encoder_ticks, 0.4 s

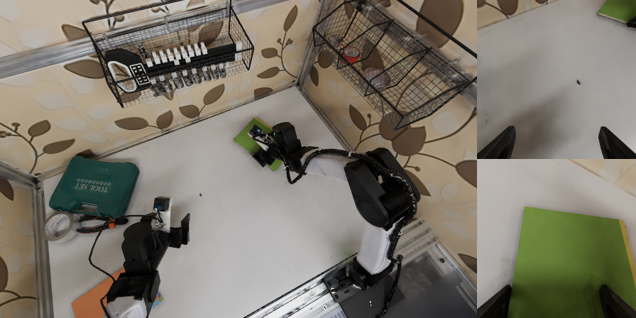R joints 4 120 66 10 -7 -24, 516 -243 23, 71 18 -68, 43 -88 21, 85. L joints -22 91 43 7 9 8, 380 128 93, 65 -43 -63, -55 -83 0, 85. Camera 170 16 766, 40 -19 -90, -43 -90 1
2095,3409,2804,2165,1968,1775,85,1802,3080,2536,2132,2150,2135,85

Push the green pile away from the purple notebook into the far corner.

2026,3443,2849,2125,1927,1722,85,1802,3080,2536,2132,2150,2135,85
